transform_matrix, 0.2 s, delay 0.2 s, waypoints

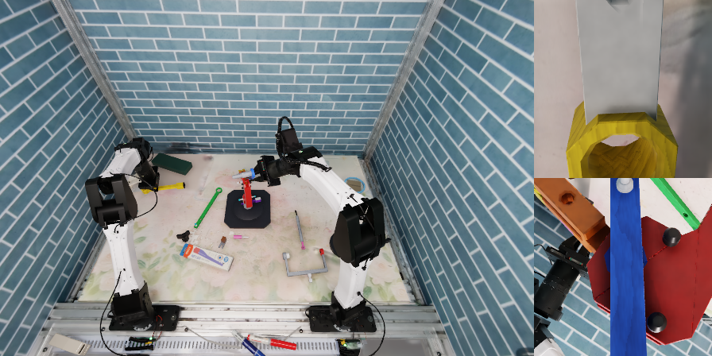R 384 -17 242, 17 78 -60, -80 -24 -54, 13. L 481 408 52, 10 3 -99, 98 17 10, 14. Camera -151 -63 861, 65 -1 -76, 0 -100 1
right matrix: 0.571 -0.804 0.165 0.384 -0.571 -0.244 0.784 -0.017 -0.590 -0.542 -0.599 0.242; gripper: 0.013
left matrix: -0.172 0.980 0.099 0.481 0.985 0.170 0.030 0.408 0.013 0.102 -0.995 0.052; gripper: 0.014

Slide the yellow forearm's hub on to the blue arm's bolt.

right matrix: 0.569 -0.804 0.170 0.384 -0.574 -0.241 0.783 -0.017 -0.588 -0.544 -0.599 0.242; gripper: 0.000
left matrix: 0.048 0.945 0.325 0.512 0.998 -0.028 -0.064 0.369 -0.051 0.327 -0.944 0.087; gripper: 0.000
